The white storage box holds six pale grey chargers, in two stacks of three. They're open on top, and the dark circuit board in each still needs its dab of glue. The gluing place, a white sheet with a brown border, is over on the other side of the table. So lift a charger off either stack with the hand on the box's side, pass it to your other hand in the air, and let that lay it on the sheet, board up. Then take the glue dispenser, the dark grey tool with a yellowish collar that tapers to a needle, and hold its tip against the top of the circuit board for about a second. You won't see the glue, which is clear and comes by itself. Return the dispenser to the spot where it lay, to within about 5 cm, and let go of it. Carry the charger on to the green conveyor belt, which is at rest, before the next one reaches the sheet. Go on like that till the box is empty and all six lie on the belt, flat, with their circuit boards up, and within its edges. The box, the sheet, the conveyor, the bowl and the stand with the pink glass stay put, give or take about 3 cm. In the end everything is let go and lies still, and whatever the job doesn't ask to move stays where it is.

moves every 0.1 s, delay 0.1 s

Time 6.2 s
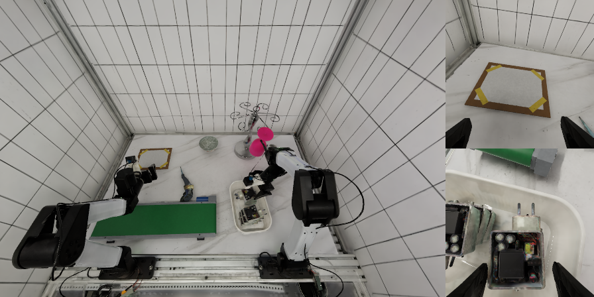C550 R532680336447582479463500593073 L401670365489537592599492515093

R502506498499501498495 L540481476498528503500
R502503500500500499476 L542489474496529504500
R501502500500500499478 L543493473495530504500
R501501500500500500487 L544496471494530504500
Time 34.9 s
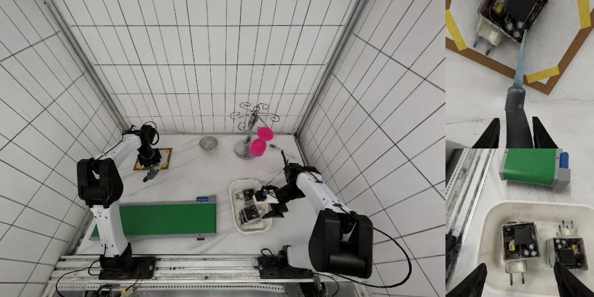C550 R537669313437576488482501598078 L407682374492599509588503548033

L490479519511500503490
L491478519511500504490
L490478519511500504490
L490478518511500504490
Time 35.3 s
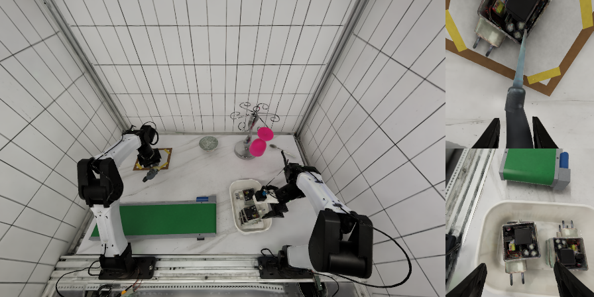C550 R537669313437576488482501598078 L407682374492599509588503547033

L491477518511500504490
L491477517510500504490
L491477516510500504490
L491478515510500504490
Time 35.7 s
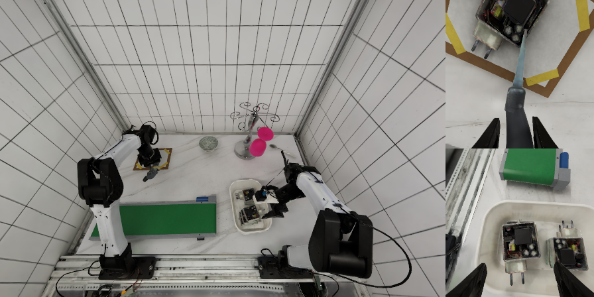C550 R537669313437576488482501598078 L407682375492599510588502547033

L492478514509499503490
L495479511508499502490
L497481508506500502490
L499485504504500501490
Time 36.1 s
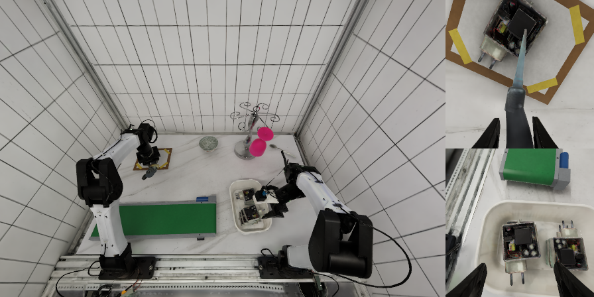C550 R537669313437576488482501598078 L404681378490598515588502548033

L500490502
L501495499
L502500498
L501502498
